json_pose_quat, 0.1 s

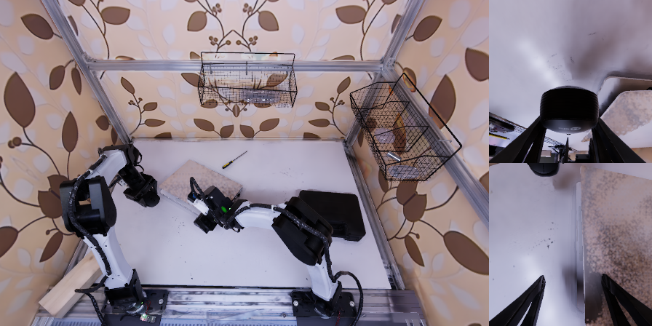R 287 115 57, 32 60 -73, 88 -47 0, 76. L 347 333 77, -9 -19 -98, 91 -42 -1, 57. Camera -130 -58 888, 63 2 -77, 1 -100 -1
{"right": {"position": [0.287, 0.115, 0.057], "rotation": [0.188, -0.800, -0.477, -0.313], "gripper": 0.076}, "left": {"position": [0.347, 0.333, 0.077], "rotation": [0.054, 0.837, 0.537, -0.091], "gripper": 0.057}}

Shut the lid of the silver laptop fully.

{"right": {"position": [0.290, 0.117, 0.037], "rotation": [0.173, -0.811, -0.471, -0.302]}, "left": {"rotation": [0.054, 0.837, 0.536, -0.092], "gripper": 0.016}}
